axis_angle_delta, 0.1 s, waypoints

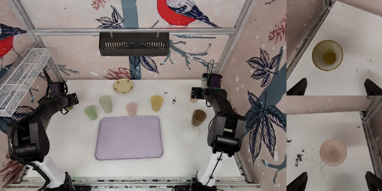R 514 -409 140, 66 -5 -75, -6 -100 1, 91. L 465 413 121, 59 27 -76, 42 -91 0, 91. Camera -113 -54 881, 64 0 -77, 0 -100 0

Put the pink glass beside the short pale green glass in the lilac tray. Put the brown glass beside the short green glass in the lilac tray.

right position: 0.4 0.1 -2.3; rotation: 0.07 0.91 0.40 11.5
left position: -0.1 1.2 -1.2; rotation: -0.41 0.86 0.31 10.0
